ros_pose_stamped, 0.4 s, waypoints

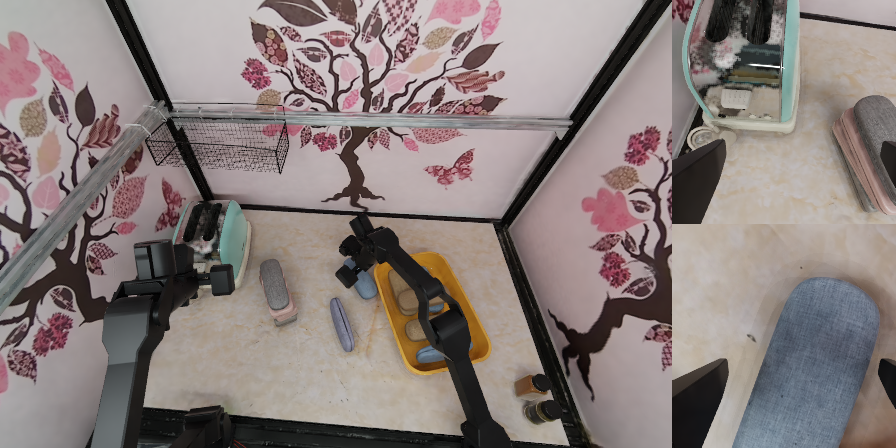R 469 -14 47, 21 25 -94, 76 -65 -1, 85. L 285 353 291, 70 12 -70, 16 -99 0, 86. Camera -43 18 885, 64 4 -77, 6 -100 0
right_pose: {position: {x: 0.4693, y: -0.0140, z: 0.0469}, orientation: {x: -0.896, y: -0.411, z: -0.150, w: 0.072}}
right_gripper: {position: 0.0848}
left_pose: {position: {x: 0.2850, y: 0.3530, z: 0.2912}, orientation: {x: -0.920, y: -0.074, z: -0.383, w: 0.034}}
left_gripper: {position: 0.0858}

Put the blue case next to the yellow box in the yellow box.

right_pose: {position: {x: 0.4327, y: 0.0308, z: 0.0399}, orientation: {x: -0.843, y: -0.512, z: -0.141, w: 0.088}}
right_gripper: {position: 0.0850}
left_pose: {position: {x: 0.2850, y: 0.3531, z: 0.2912}, orientation: {x: -0.920, y: -0.074, z: -0.383, w: 0.034}}
left_gripper: {position: 0.0860}
